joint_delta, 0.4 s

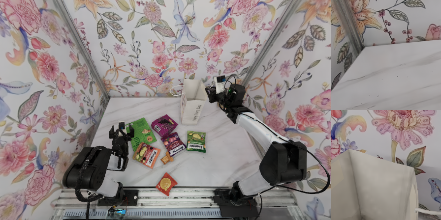R joints 6 94 74 8 -16 -4, 511 -204 305, 90 38 -19, 39 -92 0, 26. L joints -5 92 11 76 -20 12, 360 334 132, 96 27 -7, 25 -94 -23, 94. Camera -61 59 799, 64 0 -77, 0 -100 0

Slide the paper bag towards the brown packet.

R502515508505510508476
